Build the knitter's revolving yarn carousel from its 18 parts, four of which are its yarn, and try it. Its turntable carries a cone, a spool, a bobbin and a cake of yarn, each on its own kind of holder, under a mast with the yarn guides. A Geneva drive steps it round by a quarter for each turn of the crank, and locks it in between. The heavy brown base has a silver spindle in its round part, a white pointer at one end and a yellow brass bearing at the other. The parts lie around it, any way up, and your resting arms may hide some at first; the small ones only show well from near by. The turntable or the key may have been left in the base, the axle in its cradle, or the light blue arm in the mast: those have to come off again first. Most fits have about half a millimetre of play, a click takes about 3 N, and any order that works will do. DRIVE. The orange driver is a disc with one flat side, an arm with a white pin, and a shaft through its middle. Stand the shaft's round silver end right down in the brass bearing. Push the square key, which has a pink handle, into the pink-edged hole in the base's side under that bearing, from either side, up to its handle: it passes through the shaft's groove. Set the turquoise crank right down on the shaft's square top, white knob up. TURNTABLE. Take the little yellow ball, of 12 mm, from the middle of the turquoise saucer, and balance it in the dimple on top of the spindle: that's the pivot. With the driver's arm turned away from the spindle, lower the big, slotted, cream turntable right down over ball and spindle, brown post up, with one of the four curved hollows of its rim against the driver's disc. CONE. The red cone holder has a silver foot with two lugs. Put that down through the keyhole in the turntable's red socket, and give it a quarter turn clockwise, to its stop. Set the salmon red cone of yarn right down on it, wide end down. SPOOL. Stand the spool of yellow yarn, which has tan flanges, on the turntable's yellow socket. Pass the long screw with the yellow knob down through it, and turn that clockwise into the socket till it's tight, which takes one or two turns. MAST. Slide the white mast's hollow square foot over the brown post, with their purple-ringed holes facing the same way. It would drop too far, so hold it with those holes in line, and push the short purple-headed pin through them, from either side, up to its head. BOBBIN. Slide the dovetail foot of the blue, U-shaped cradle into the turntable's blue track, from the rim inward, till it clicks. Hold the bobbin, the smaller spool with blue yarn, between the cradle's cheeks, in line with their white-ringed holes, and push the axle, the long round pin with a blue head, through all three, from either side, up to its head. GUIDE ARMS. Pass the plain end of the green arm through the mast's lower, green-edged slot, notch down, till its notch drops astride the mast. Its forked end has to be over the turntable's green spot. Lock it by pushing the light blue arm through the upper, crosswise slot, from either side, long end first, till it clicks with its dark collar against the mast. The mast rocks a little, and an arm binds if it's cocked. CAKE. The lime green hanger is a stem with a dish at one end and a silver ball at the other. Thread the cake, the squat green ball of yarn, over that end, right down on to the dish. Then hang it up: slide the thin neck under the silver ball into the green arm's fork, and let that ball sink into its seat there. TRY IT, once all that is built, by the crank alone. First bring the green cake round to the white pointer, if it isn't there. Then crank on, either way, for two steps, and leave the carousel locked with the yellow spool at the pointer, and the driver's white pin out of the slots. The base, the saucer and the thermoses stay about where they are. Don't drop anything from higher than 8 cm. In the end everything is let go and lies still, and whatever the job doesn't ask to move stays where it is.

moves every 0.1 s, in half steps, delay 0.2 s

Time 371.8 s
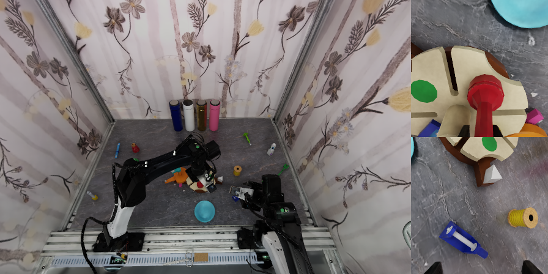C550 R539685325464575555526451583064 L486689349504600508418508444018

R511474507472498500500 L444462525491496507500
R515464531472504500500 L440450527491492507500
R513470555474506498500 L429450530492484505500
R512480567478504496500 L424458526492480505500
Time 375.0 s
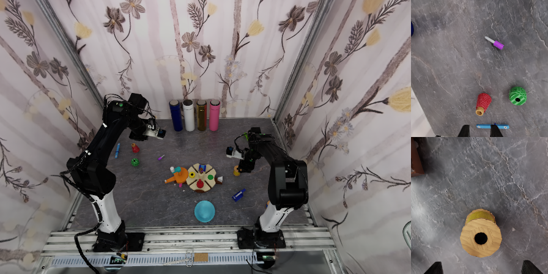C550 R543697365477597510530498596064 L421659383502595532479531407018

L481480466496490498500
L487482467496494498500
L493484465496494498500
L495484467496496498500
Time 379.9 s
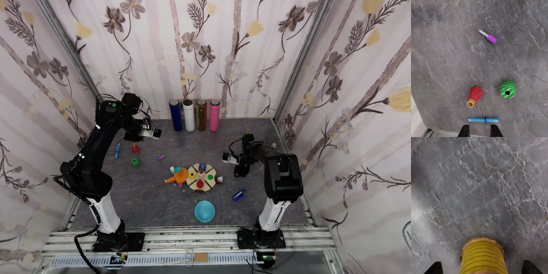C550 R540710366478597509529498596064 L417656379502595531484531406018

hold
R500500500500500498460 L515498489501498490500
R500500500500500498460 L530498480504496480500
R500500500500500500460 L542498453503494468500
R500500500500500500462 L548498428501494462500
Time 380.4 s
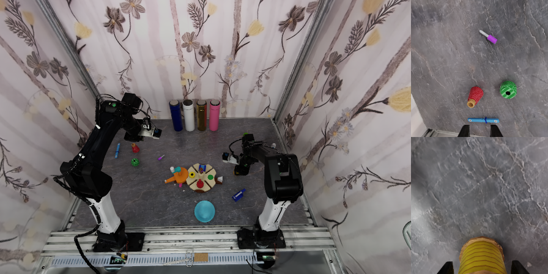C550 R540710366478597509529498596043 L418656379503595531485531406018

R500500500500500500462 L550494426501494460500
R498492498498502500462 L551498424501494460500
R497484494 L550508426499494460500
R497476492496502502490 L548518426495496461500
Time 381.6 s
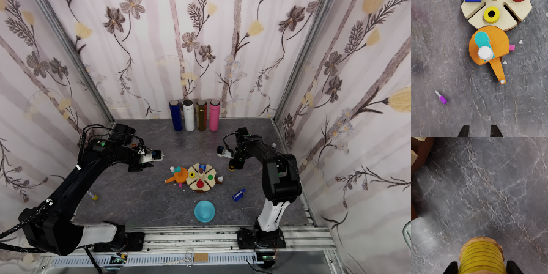C550 R531701369477597512533497594039 L434665347544585529506530405018

R433420531518508520490 L545522466490502471500
R421414532520506522490 L548530458486502471500
R433422529518504520490 L539524467488502477500
R432418526518506522490 L537520467488502475500
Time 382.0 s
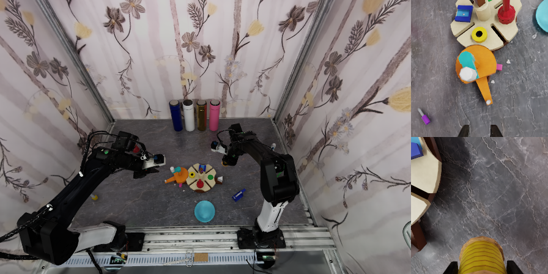C550 R522695372473595516536494593039 L439670342554580526509525403018

R430414526520506522490 L537522463486502475500
R418408523520504524490 L540530451484504473500
R430416522520502524490 L535522461486504477500
R430412520518504526490 L522510478491502483500
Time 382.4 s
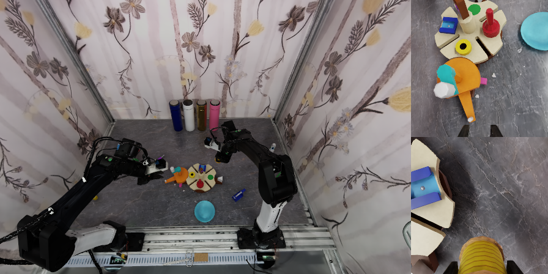C550 R512690374469593520538493592039 L444675337562576520510518402018

R430410516518504526490 L513502491495502490500
R418400515518504528490 L507504491497502494500
R429410512518502526490 L505506490496502496500
R431408508516502527490 L505506490496502496500
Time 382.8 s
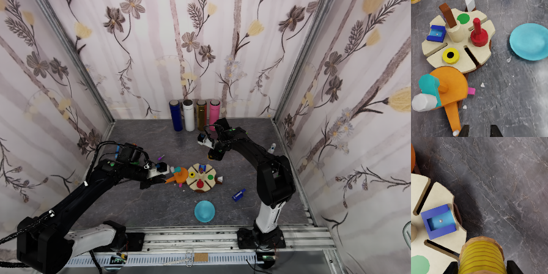C550 R503684374464590524540492591039 L447677334566573517510514402018

R432408502514502527490 L505506490
R420396501516502529490 L505506490
R432406500516500525490 L503506490
R432412492514498525490 L503504492
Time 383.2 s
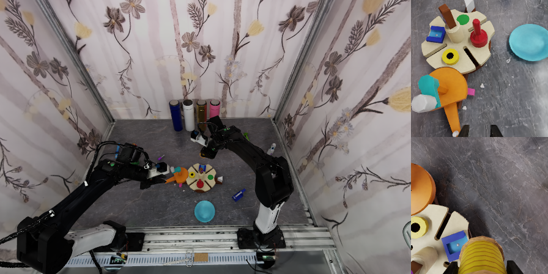C550 R493677374458587526541493591039 L447677334567573517510514401018

R433416486512496523490 L502502496
R427410484512494523490
R432440470509486509490
R451482462504480494490
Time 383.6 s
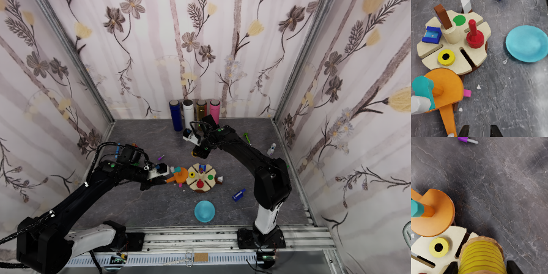C550 R484672371452584526540494592039 L447677333568572516510512401018

R474502472501484490490
R496534478498484478490
R508548481496482472490
R509536485500482476490
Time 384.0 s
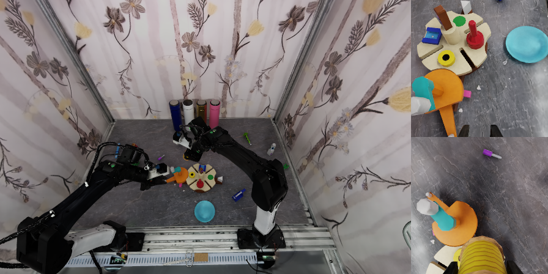C550 R476670364452585521531494595039 L447677333568572516510512401018

R508540481498478476490
R507538483500478478490
R507534487500480480490
R505532488499484484490
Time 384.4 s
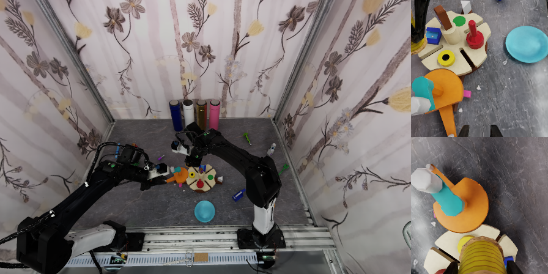C550 R477680360463592513523495597039 L447677333568572516510512401018

R505526490501486488490
R504522494501490492490
R504524494499490492490
R504524494499492494490
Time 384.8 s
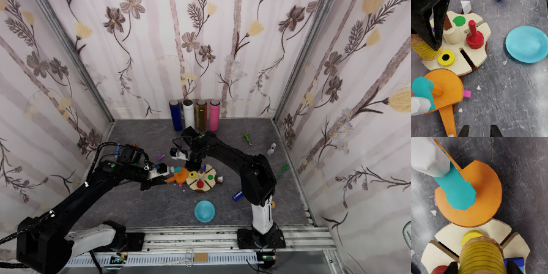C550 R478686357471595509516495599039 L447677333568572516510512401018

R504522494499492494490
R505518492499492494490
R502516496500492496490
R502518494498494496490
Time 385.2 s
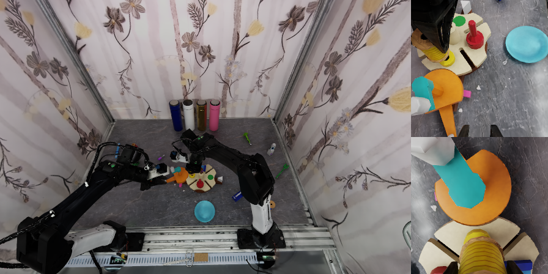C550 R478690356474596507513496599039 L447677333568572516510512401018

R502516496500494496490
R500508500
hold
hold
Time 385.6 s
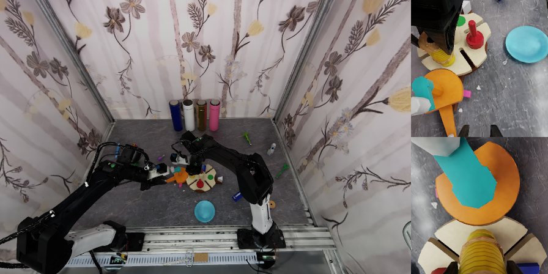C550 R479692355477597505511497599039 L447677333568572516510512401018

hold
R500502504500500504490
R500504506
R500508506
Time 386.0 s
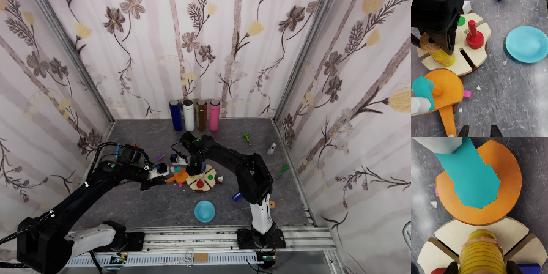C550 R479693355477597505510497599039 L447677333568572516510512401018

R498508506
R498514504
R498516504
R498514504
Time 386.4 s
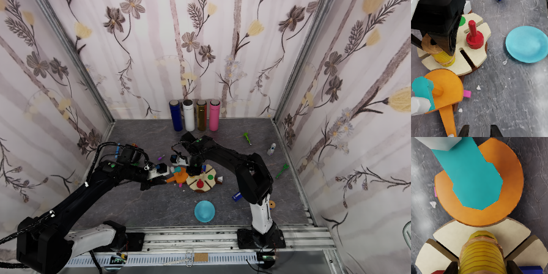C550 R479694355477597505510497599039 L447677333568572516510512401018

R496506506
R496502506
R496500506
R498500504
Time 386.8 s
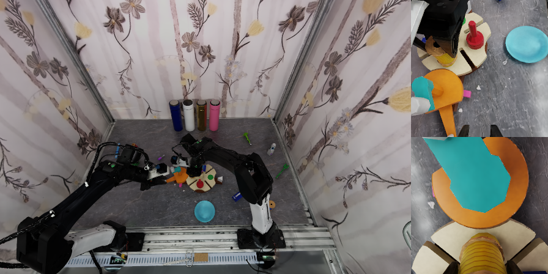C550 R479696354477597505510497599039 L447677333568572516510512401018

R498500504
R498500504
hold
hold
hold
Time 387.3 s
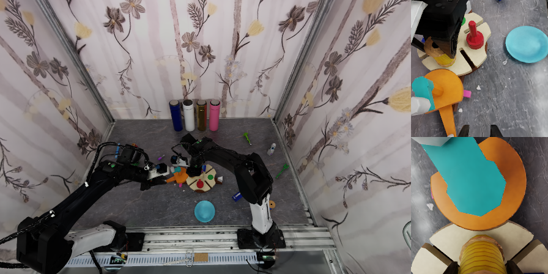C550 R479696355476597506510497599039 L447677333568572516510512401017

hold
hold
hold
R502502500498500500521 L482508504501496508519
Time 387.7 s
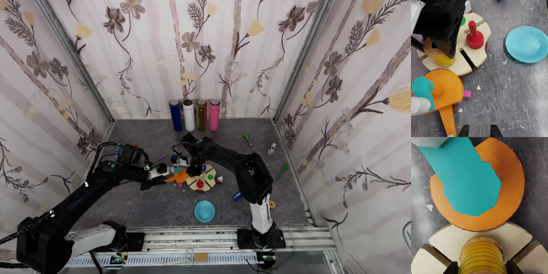C550 R479696355475597505510497599039 L447677333568572516510512401017

R502504498500500498521 L463516509505494514519
R502504498500500498519 L439526513506490525511
L418530517509486531500
L416530515509488531500
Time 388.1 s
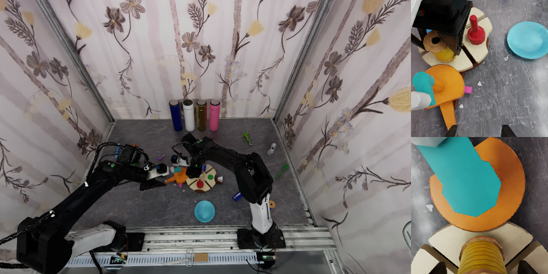C550 R479696355475597505510498599058 L445679334565574517511513401035

R496498500 L413528507507488533500
R492496497 L409528502505488535500
R490494497 L414524499503488532500
R484488499498502498500 L410524495501490534500
